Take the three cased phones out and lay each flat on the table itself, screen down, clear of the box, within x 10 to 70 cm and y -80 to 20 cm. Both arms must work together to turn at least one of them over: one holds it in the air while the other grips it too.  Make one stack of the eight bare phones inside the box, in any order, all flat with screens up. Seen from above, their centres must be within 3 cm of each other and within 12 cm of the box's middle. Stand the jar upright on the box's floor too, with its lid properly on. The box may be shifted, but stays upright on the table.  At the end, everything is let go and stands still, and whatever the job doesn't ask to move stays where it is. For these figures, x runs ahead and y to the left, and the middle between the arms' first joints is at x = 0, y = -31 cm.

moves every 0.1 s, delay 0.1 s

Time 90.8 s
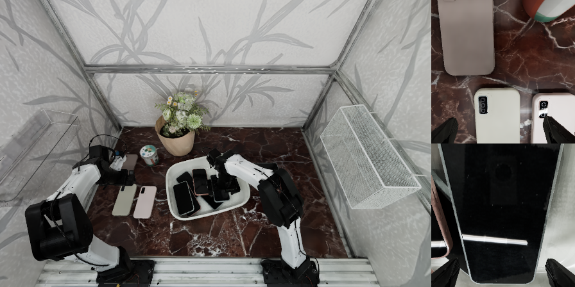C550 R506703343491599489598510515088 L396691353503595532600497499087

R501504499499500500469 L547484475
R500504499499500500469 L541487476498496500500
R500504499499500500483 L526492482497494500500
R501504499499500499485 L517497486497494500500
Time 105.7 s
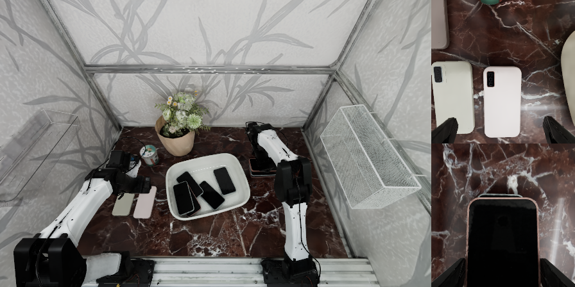C550 R562696375537593501507499400072 L416683342503594533600497500088

R509512501500501495490
R508504499499500495490
R508498498499500495490
R508495496498500494490
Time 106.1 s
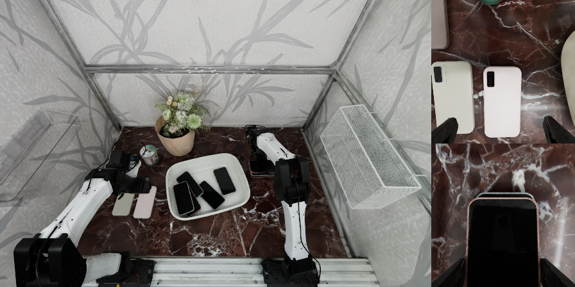C550 R561700377536593503506501400072 L416683342503594533600497500088

R508494495498500494490
R509494494497500494490
R509494494497500494490
R508495493497500495490
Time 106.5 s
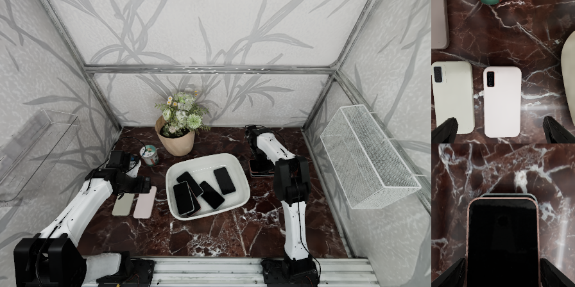C550 R562700377538592503506501400072 L416683342503594533600497500088

R505495495498500496490
R503496497
R501497499
R500498500
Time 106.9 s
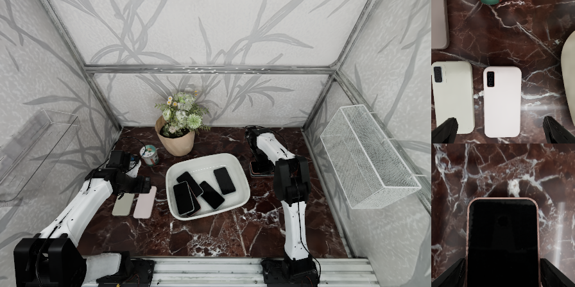C550 R564699375542591501506498400072 L416683342503594533600497500088

R500498501
R499498502
R499498502
R499499502
hold
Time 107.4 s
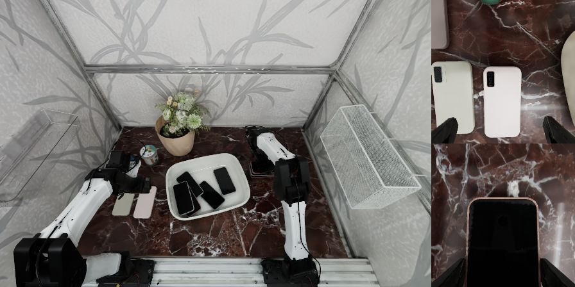C550 R564699376542591501506498400072 L416683342503594533600497500088

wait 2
R500502501
R500505502
R500507501
R500509501
R500512500
R500514499
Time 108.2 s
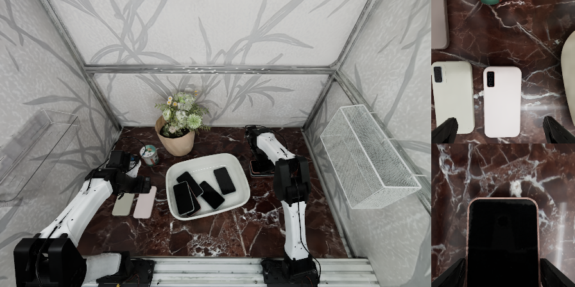C550 R564699377541591503506500400072 L416683342503594533600497500088

R500513498
R500511498
R500510497
R500510497
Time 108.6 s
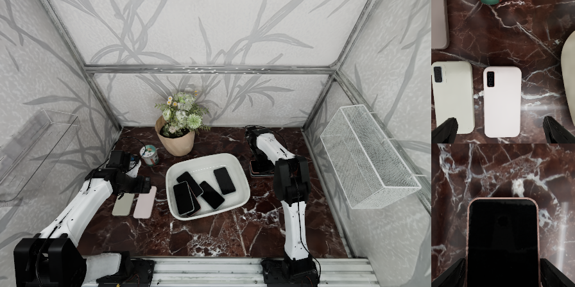C550 R564700377541591503506501400072 L416683342503594533600497500088

R500509497
R500505499
R500502499499499501517
R500501499500499501517
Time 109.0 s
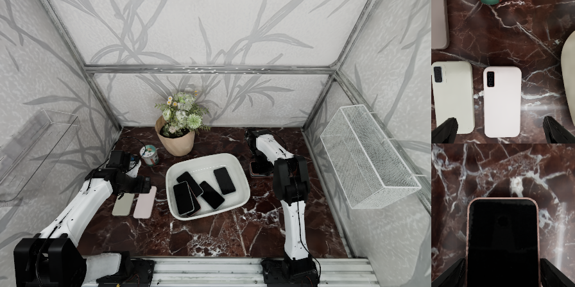C550 R564702376542591502506499400074 L416683342503594533600497500088

R500500499500499501513
hold
R499497501
R499497501
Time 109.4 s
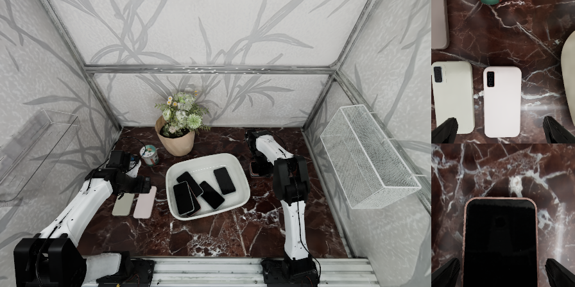C550 R564703376542591501507498400087 L416683342503594533600497500088

R499491501
R499486501
R499471501
R499456501
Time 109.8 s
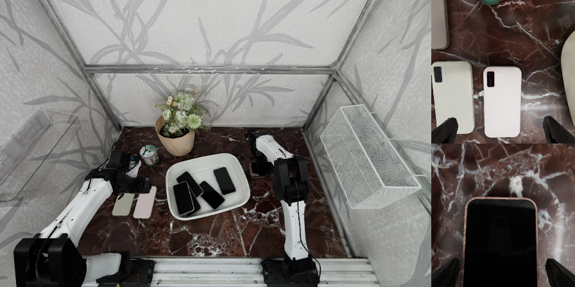C550 R564702376542591501507498400087 L416683342503594533600497500088

R497444499499495502500
R495438493496490502500
R480442481491476504500
R464447472488463507500
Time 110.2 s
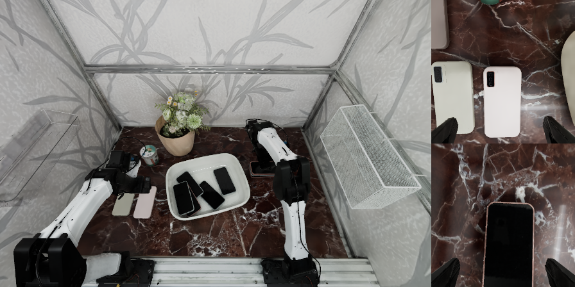C550 R563687378540591505515499401087 L416683342503594533600497500088

R449460463486453508500
R436470461486447509500
R434484461486445508500
R435492464486445508500
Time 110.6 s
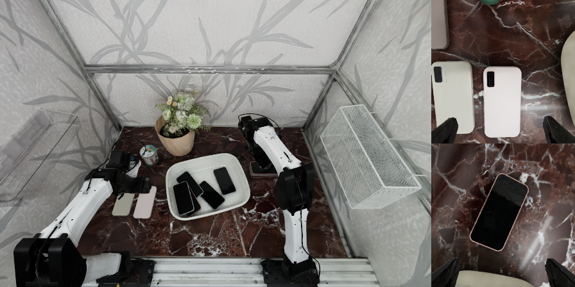C550 R547676368531595510559489420087 L416683342503594533600497500088

R437498466488445508500
R436499469490445509500
R435501469492445510500
R434502471494445510500
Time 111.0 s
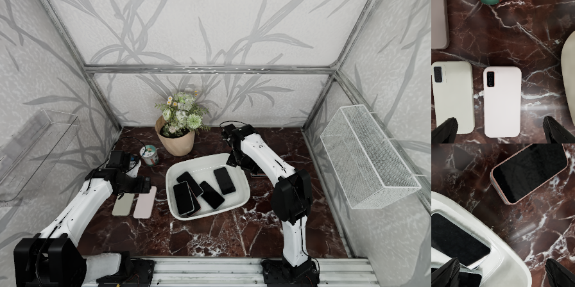C550 R528678358520597510592485465087 L416683342503594533600497500088

R434506471495444510500
R434508472496444511500
R435514473497445511500
R437517474498445512500
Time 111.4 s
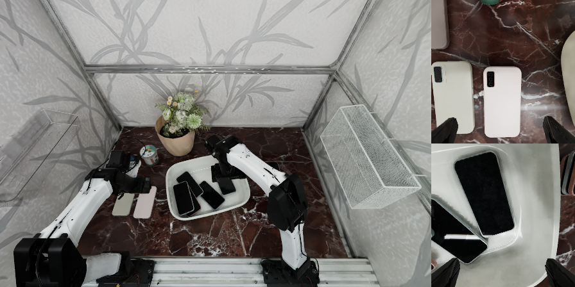C550 R511683349509599509598489519087 L416683342503594533600497500088

R446521479499451512500
R454523484500456512500
R466519492501467511500
R473514497501475510500
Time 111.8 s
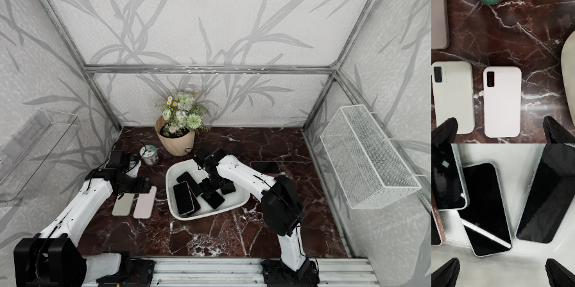C550 R500691343501600507583495556087 L416683342503594533600497500088

R479505500501484508500
R483501499501490507500
R486500498500495505500
R488500496499497505500
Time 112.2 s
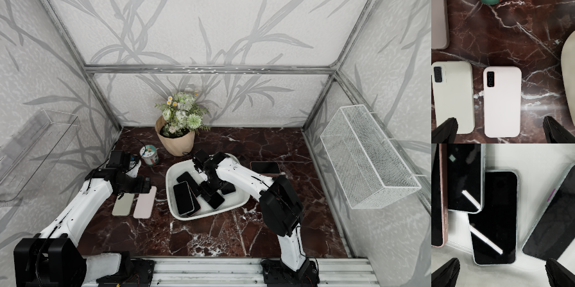C550 R497693344496600509573497568087 L416683342503594533600497500088

R489500496499498504500
R489500496499498504500
R491500496499498504500
R494500497499499503500
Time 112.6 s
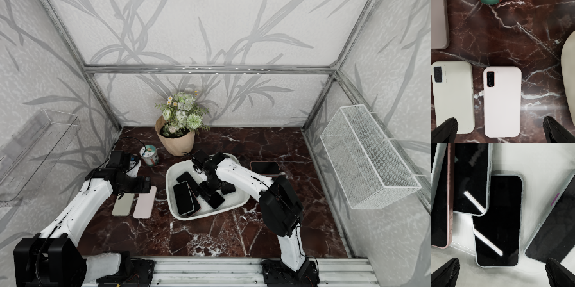C550 R495693343493599508572500569087 L416683342503594533600497500088

R497500499
hold
hold
hold
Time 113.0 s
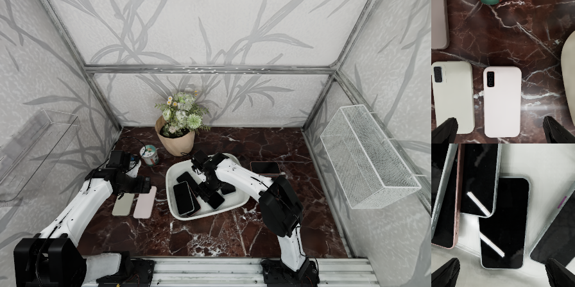C550 R494694343491599507572501570087 L416683342503594533600497500088

hold
R500504500
R500510501501501500500
R499520501502501500500
R499529501503502500500
R498527502503502501500
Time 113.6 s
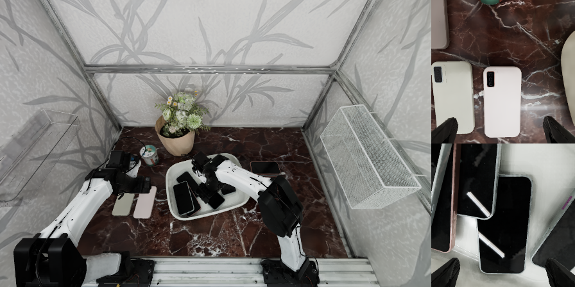C550 R494698342491599507571501570087 L416683342503594533600497500088

R497523504503502501500
R496514507503502501500
R497509506
R499508504
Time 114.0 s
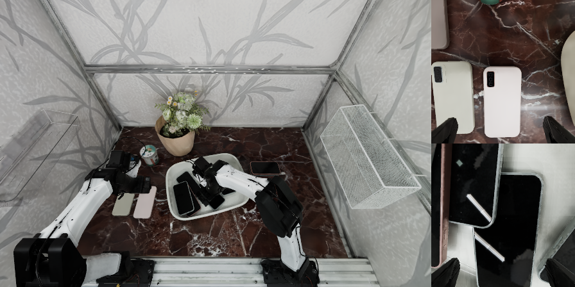C550 R493702342489599509571501570087 L416683342503594533600497500088

R502509502
R502509501
R503509500500502497500
R503508500
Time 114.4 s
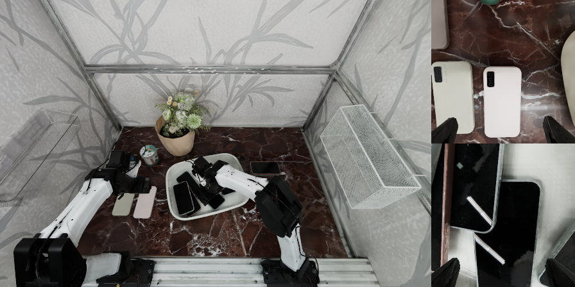C550 R493703343488599510572501570087 L416683342503594533600497500088

R503505500
R502502501
hold
hold
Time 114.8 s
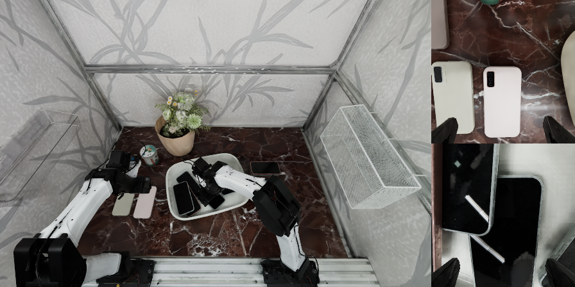C550 R493704343490599510573500569087 L416683342503594533600497500088

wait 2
R500502500
R500504500
R500506500
R499507500
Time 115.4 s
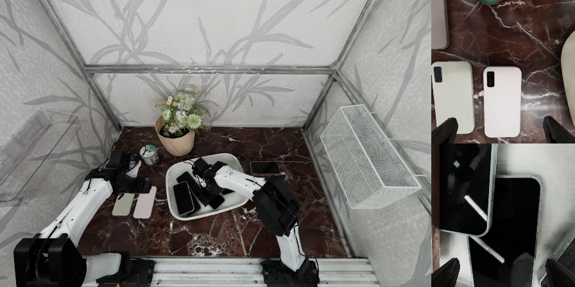C550 R494705343491599510573500569087 L416683342503594533600497500088

R499507501
R499507501
R499504501
R499502501
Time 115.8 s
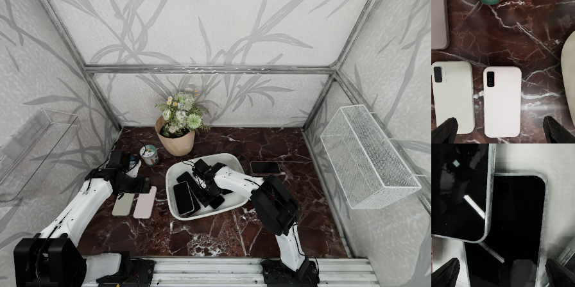C550 R494707343491599510573500569087 L416683342503594533600497500088

hold
hold
hold
hold
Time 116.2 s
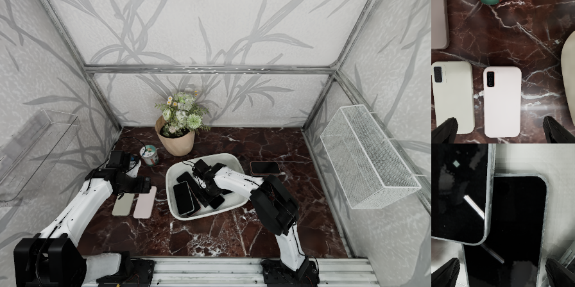C550 R493707343491599510573500569087 L416683342503594533600497500088

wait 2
R500500500500499500469
R500500500500499501469
R500500500500500500483
R500500500499500501485
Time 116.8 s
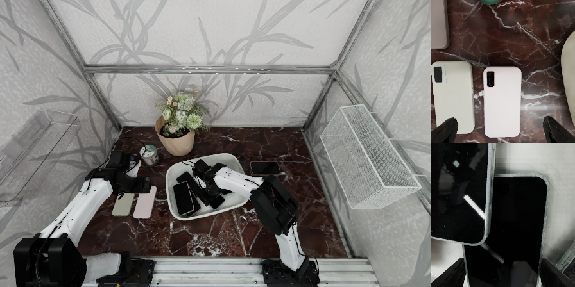C550 R493707343491599510573500569072 L416683342503594533600497500088

R500500500499500501485
R500500500500500500485
R500498500502501498490
R500497500503502496490
R500494500506504493490
R500492500509506490490
R502491503509510490490
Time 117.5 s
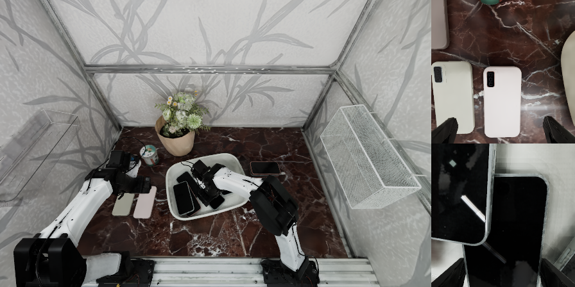C550 R493707343494599513573495568072 L416683342503594533600497500088

R505491505508513490490
R509491510507514492490
R513491514507514492490
R516491517507512493490
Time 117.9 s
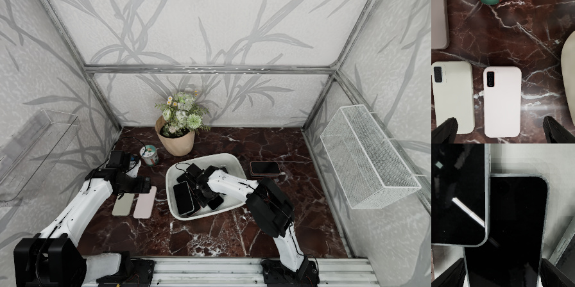C550 R493706343504598519578485561072 L416683342503594533600497500088

R516489517506511493490
R515485515505508495490
R512480513504506496490
R514470515502508499490
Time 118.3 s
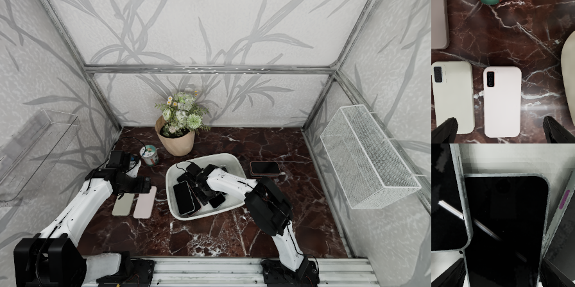C550 R497705345510597520581480555072 L416683342503594533600497500088

R514459519499510503490
R524461532495516509490
R533468541491521515490
R534488534491519514490
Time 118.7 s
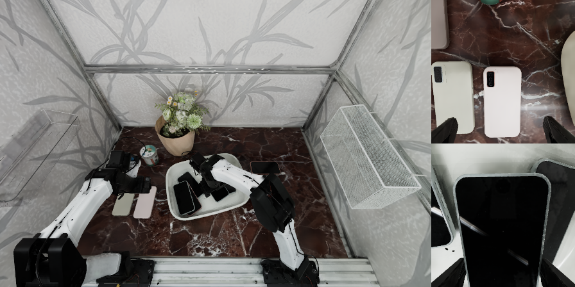C550 R503697354506598517589487544072 L416683342503594533600497500088

R527504523491515511490
R510512507494507507490
R495514497495502506490
R492507496498500504490
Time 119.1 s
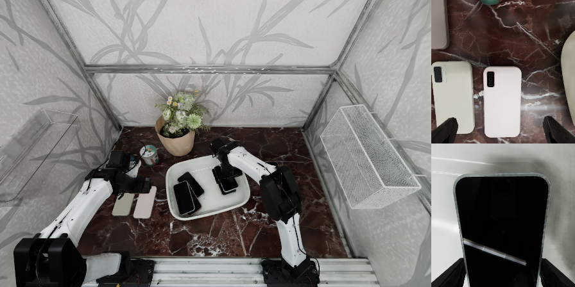C550 R512701360501600509595496532072 L416683342503594533600497500088

R493500500500500503490
R494496502
R495496501
R496496500
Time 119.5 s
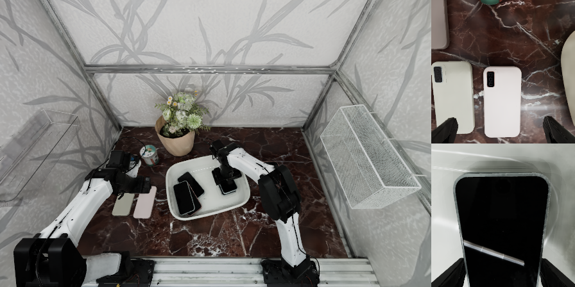C550 R512702360500600508595497533072 L416683342503594533600497500088

R496496500
R496496500
R497496500
R498496500
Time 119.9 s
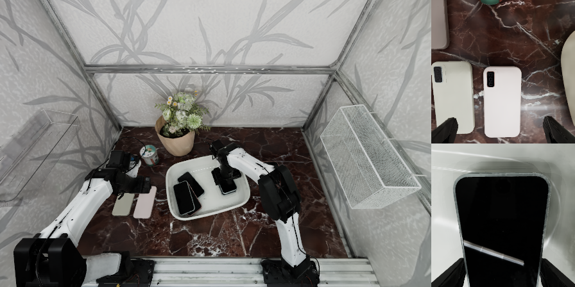C550 R511702360499600508594498533072 L416683342503594533600497500088

R499496501
R499496502
R499496501
R500496501
R499496501
R499496502
R500496501
R500497501
R501498500
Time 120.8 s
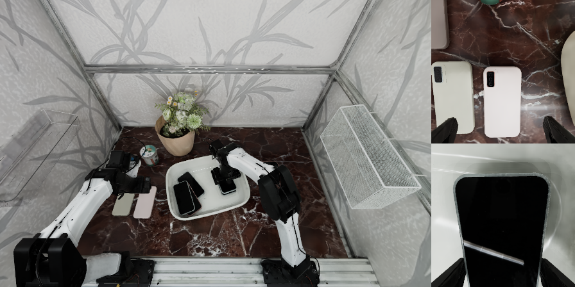C550 R511701360499600508595499532072 L416683342503594533600497500088

R501498500
R500498500
R500498500
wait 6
R499501500499500499490 L501495500500501500460
R499503500498501498490 L503490500499502500460
R499506500 L513480499498506501460
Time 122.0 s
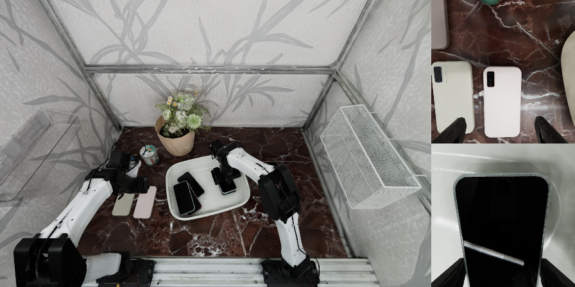C550 R511701360499600508595499532072 L416683342503594533600497500059

R500513499498501498490 L523471499497510501460
R502519497497501497490 L544473495495517501466
R502522496497500497490 L557481489491520502487
R502522497497500497490 L567500484488522504500
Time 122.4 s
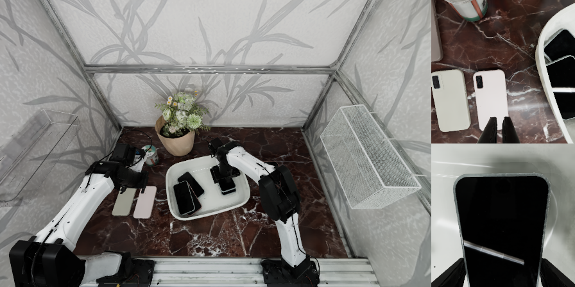C550 R510699361498600509595499532072 L430672344509594533598497483003

R502522497496500497490 L568513483487521505500
R503522496496500497490 L560530485488519506500
R504522496496500497490 L553540490490518506500
R504522496496500497490 L536545496494514505500
